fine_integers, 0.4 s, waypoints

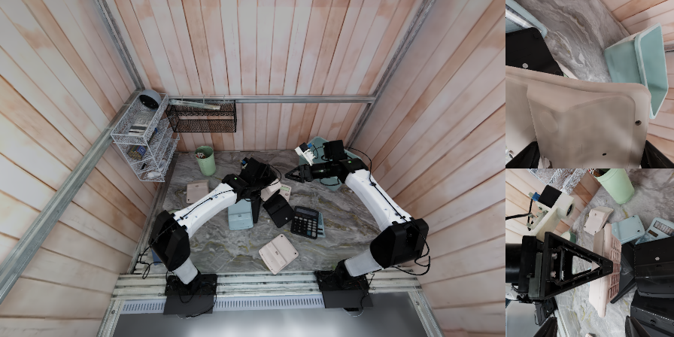R 334 -99 291, 20 87 -45, 61 -47 -64, 51. L 356 -13 230, 58 -49 -66, 22 -68 70, 78. Camera -120 66 893, 63 -2 -78, -3 -100 0
33431,-9920,29061,-20203,-5713,-6162,5134,35633,-1272,23023,23048,5674,6371,7774

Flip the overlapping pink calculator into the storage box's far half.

33079,-9422,29660,-19869,-5928,-6009,4974,36150,-1250,27502,21807,5615,7300,5518
